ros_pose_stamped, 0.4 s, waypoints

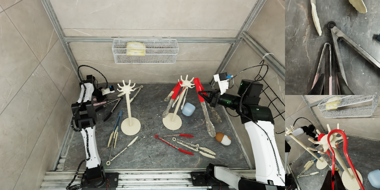R 307 -214 392, 65 69 -32, 59 -72 -36, 6. L 530 341 64, 26 -39 -88, -93 -34 -13, 21. Camera -115 85 886, 64 -2 -77, -1 -100 1
right_pose: {position: {x: 0.3072, y: -0.2136, z: 0.3918}, orientation: {x: -0.793, y: -0.173, z: -0.481, w: 0.333}}
right_gripper: {position: 0.0063}
left_pose: {position: {x: 0.5304, y: 0.3406, z: 0.0644}, orientation: {x: 0.786, y: -0.568, z: 0.230, w: 0.085}}
left_gripper: {position: 0.0210}

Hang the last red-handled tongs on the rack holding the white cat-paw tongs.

right_pose: {position: {x: 0.3071, y: -0.2082, z: 0.3795}, orientation: {x: -0.798, y: -0.176, z: -0.467, w: 0.339}}
right_gripper: {position: 0.0000}
left_gripper: {position: 0.0213}
